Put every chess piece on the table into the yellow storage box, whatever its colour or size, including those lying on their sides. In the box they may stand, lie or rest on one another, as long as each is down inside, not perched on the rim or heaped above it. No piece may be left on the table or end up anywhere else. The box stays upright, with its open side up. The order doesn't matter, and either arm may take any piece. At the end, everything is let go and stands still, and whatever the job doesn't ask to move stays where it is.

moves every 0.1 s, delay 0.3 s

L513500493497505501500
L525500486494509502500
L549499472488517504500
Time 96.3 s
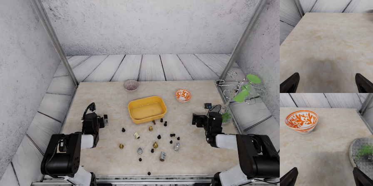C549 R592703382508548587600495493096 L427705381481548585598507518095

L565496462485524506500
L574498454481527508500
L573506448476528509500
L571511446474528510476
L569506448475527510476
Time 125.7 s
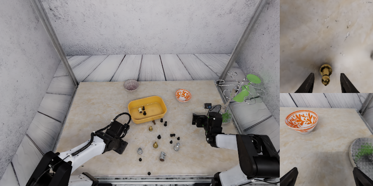C549 R592703382508548587600495493096 L470715336517594529586500449033

L500500500500500500489
L500500500499500500489
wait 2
L502489503
L503477506500501501490
L510467525500501503490
L515462541501501504490
L517466550500500507490
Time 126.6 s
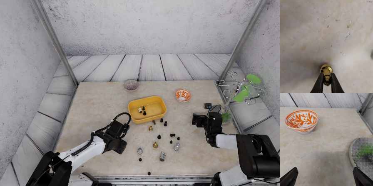C549 R592703382508548587600495493096 L470714337516594528586500449012

L514471550499501509490
L512475546498501510490
L510476545497501510490
L510480543497501510490
L509484543497501510490
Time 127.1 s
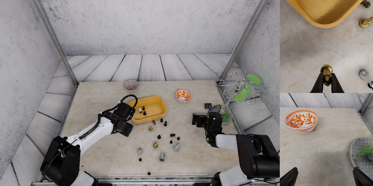C549 R592703382508548587600495493096 L477700354514594531586504450012

L509493542497501510490
L509500542497501510490
L509509543496501510490
L510515544497501510490
L509533542497501510490
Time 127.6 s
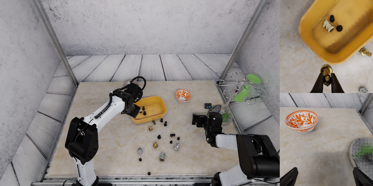C549 R592703382508548587600495493096 L486690378507594533586511450012

L508549540497501510490
L503555525497502509490
L500553514497502507490
L498539506499501504490
L499530506
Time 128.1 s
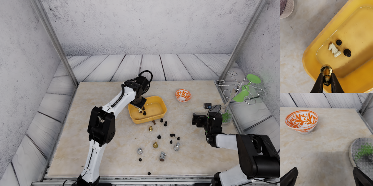C549 R592703382508548587600495493096 L492699396499595531585518450012

L499523505
L498518503
L498514503
L497513501
L497513500
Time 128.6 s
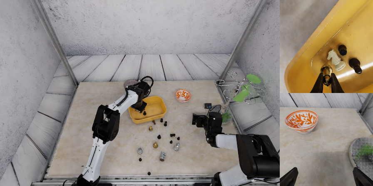C549 R592703382508548587600495493096 L492710398496595530584519449012

L497513499499501503490
L497511499
L498508499
L499504500
hold
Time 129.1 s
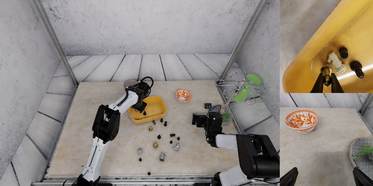C549 R592703382508548587600495493096 L492712399496595531584520449012

hold
hold
hold
L500499500499500500514
L500498500499500500510
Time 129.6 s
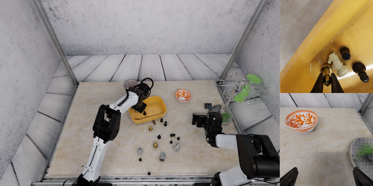C549 R592703382508548587600495493096 L492714399494595531583521449012

L500484500500500500508
L501470500
L502450497500501499500
L502438492
L502444468498504497500
L502453445497507496500
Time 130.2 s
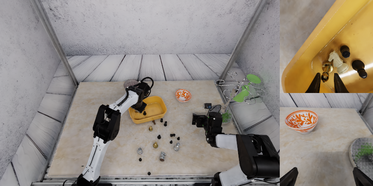C549 R592703382508548587600495493096 L492711399494595530583521448022

L505463428497510494512
L513465426499512490512
L520475430502513487515
L520486434502512486509
L520494431502513486513
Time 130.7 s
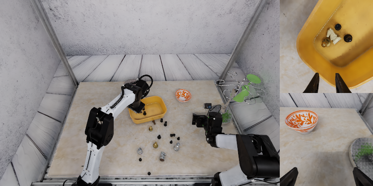C549 R592703382508548587600495493096 L489698384495596526581519444030

L521495428502513485509
L522495423502513484505
L523495420502513483500
L522504434502510484500
L519514448501507486500
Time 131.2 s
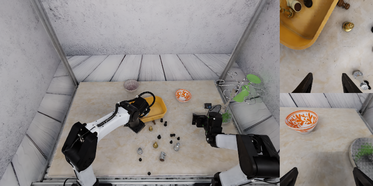C549 R592703382508548587600495493096 L490699353507597522571511431049

L516519473501503488500
L515520489501501490500
L516514499502500490500
L516512502502500491500
L514507501501500493500
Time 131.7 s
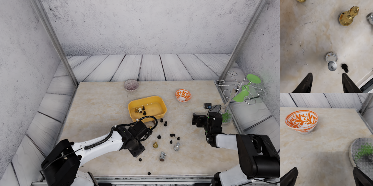C549 R592703382508548587600495493096 L492708329517597519562505422049

L512502500500500494500
L511496499500500494500
L510495498500500495500
L508496496499500495500
L507496496499500496500
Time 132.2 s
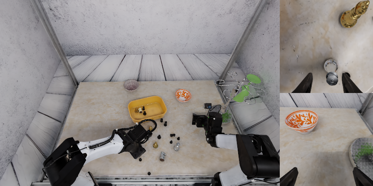C549 R592703382508548587600495493096 L494713329521595521563504422049

L505497496499500497500
L505496497
L503496498
L502497499
L501497501
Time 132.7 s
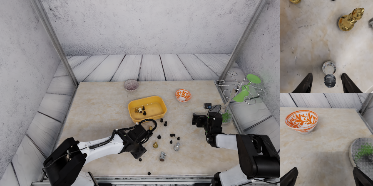C549 R592703382508548587600495493096 L495713329524595521563502423049

L501497501
L501497501
L500498501
hold
hold
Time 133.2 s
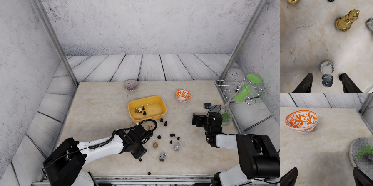C549 R592703382508548587600495493096 L496713329525595521563501423049

hold
hold
L500500500500500500460
L500500500500500500460
L500500500500500500469
L500500500500500500484
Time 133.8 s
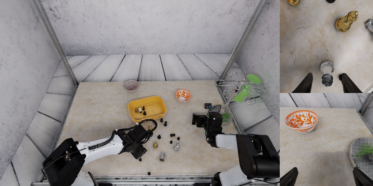C549 R592703382508548587600495493096 L496712329525594521563501423040

L500500500500500500484
L500500500500500500484
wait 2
L500489504
L500478508
L499466529499496501490
L499459548499493501490
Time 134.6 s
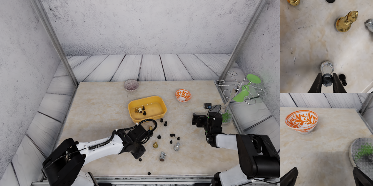C549 R592703382508548587600495493096 L496712329525595521563501423017

L495461561497490503490
L492473559494491506490
L489481552492492507490
L489483548491493507490
L489488547491493506490
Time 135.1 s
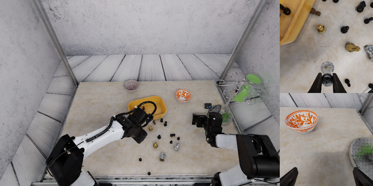C549 R592703382508548587600495493096 L498696346526593527570501429017

L491493548491492506490
L490506547491492506490
L490515547491492506490
L489538542491492506490
L490556539492492505490
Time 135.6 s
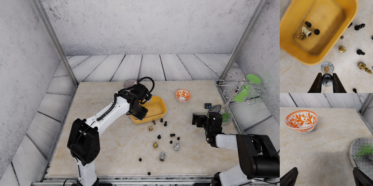C549 R592703382508548587600495493096 L498686371520594527579501438017

L491563524493495505490
L494559516496496503490
L497544511
L497537508
L497528508
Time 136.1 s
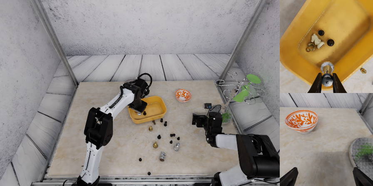C549 R592703382508548587600495493096 L496700386513597520583500445017

L496523506
L495519505498498502490
L494517503498498502490
L493518502497498502490
L493515501497498502490
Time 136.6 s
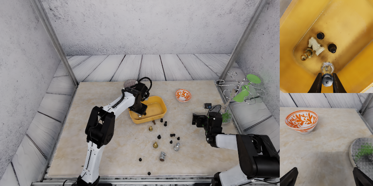C549 R592703382508548587600495493096 L497707387514597522584500445017

L494509500
L497504499
hold
hold
hold
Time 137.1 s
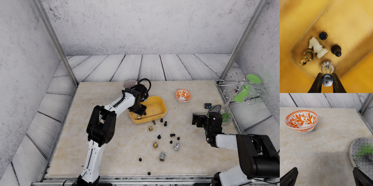C549 R592703382508548587600495493096 L496711388512597520584500446017

L500499499500500500514
L500498499500500500512
L500486499500500500509
L500473499
L501453493501502500500
L503436489502503499500
L503443468502507498500
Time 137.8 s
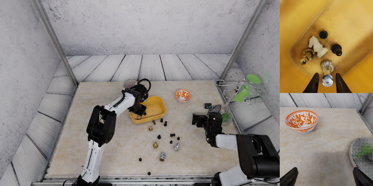C549 R592703382508548587600495493096 L495711387512598519585500447028

L503451450503510497500
L504467436504513497506
L508482435505515496506
L511495438506515495508
L512501442507516494505
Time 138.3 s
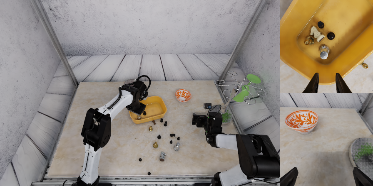C549 R592703382508548587600495493096 L494699382512598518584500446028

L514503440508516492507
L516502437509517491505
L517504433509518490500
L518505432509517489500
L517509441508515490500
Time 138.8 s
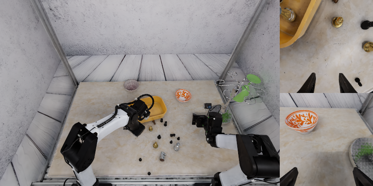C549 R592703382508548587600495493096 L492703348514598514572500430040

L515512450507511491500
L514514473506506491500
L513514490506502492500
L513512503506500492500
L514511507506500493500
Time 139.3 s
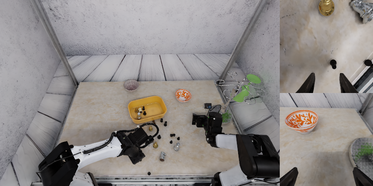C549 R592703382508548587600495493096 L494711321521597513555500416041

L512506506504500495500
L510501505503501496500
L510495504503501496500
L508495503503501496500
L507495502502501497500
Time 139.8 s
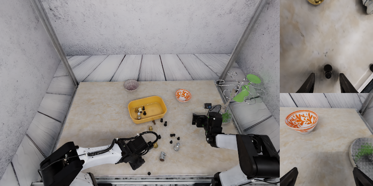C549 R592703382508548587600495493096 L494719317525596516553500415041

L506496501502501497500
L505496501
L504497501
L502497500
L501498500
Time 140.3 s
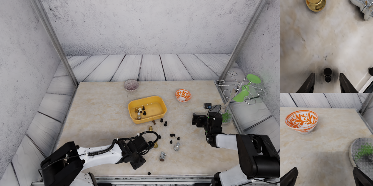C549 R592703382508548587600495493096 L496719318527595517553500415041

L500498500
hold
hold
hold
hold
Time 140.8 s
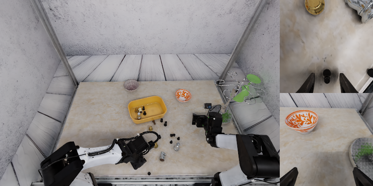C549 R592703382508548587600495493096 L497718318528594517553500415041

hold
hold
L500500500500500501460
L500500500500500501460
L500500500500500501481
L500500500500500500493
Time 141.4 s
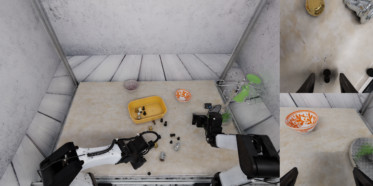C549 R592703382508548587600495493096 L497718318529594518553500415030

L500500500500500500493
L500500499500500500493
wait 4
L500490504
L501479507500499500493
L505469529501495499493
L510463550502492498493
L510465568502489498493
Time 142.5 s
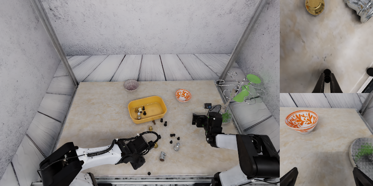C549 R592703382508548587600495493096 L497718318528594518553500415008

L508473572500490500493
L507478572499490501493
L508477572499491500493
L509477570499491499493
L508479568498491499493
